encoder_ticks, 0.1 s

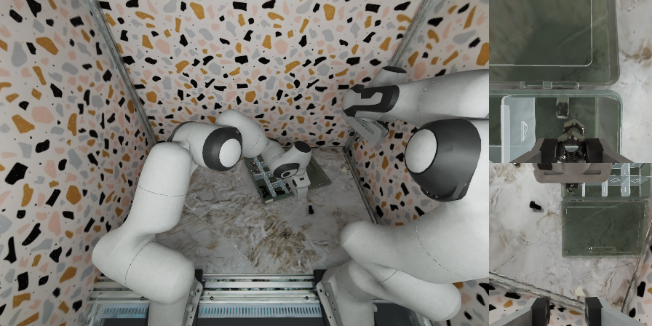R joints -48 -5 35 -128 4 124 -79, 502 -404 322, 0 1 -100, 94 33 1, 27. L joints -22 47 -27 -103 33 142 47, 431 -167 49, 0 0 -100, -94 -34 0, 21. Camera -131 68 894, 65 -1 -76, 0 -100 1
1507,1991,2452,589,2091,3461,1155,27,1803,2583,1737,873,2427,3661,2585,21

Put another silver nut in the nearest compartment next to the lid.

1507,1991,2452,589,2091,3461,1155,28,1806,2583,1736,871,2426,3666,2589,33
